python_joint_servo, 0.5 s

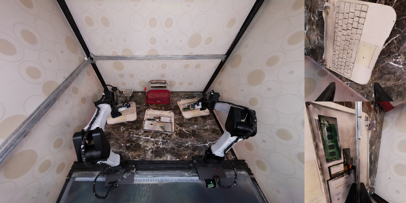R joints -17 105 64 -11 -27 -108, 453 -362 94, 65 28 -70, 72 6 69, 4. L joints 5 91 72 -49 -1 79, 365 347 156, 39 4 -92, -87 -31 -38, 60. Camera -74 93 799, 64 -4 -77, -6 -100 0
right.servo_j([-0.299, 1.828, 1.125, -0.198, -0.466, -1.878])
right.gripper.move(0.004)
left.servo_j([0.095, 1.580, 1.260, -0.851, -0.010, 1.371])
left.gripper.move(0.060)

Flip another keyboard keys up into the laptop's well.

right.servo_j([-0.313, 1.849, 1.147, -0.194, -0.463, -1.891])
right.gripper.move(0.000)
